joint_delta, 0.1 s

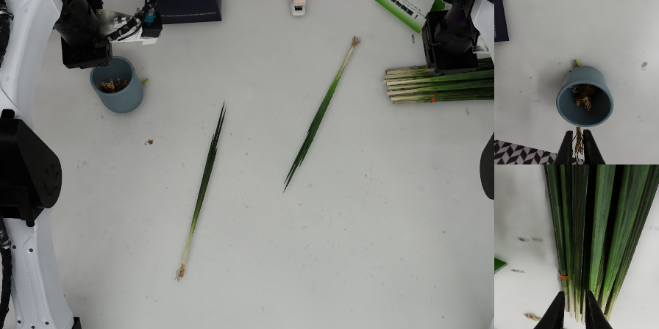R joints 4 146 137 -75 -2 88, 513 -255 49, 9 5 -99, -99 -11 -10, 16. L joints -2 132 131 -82 0 78, 473 296 128, 11 0 -99, -98 -19 -11, 12. Camera 12 -1 876, 35 7 -93, 4 -100 -6

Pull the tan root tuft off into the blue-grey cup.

R500474487500501497499 L500563502499501499498
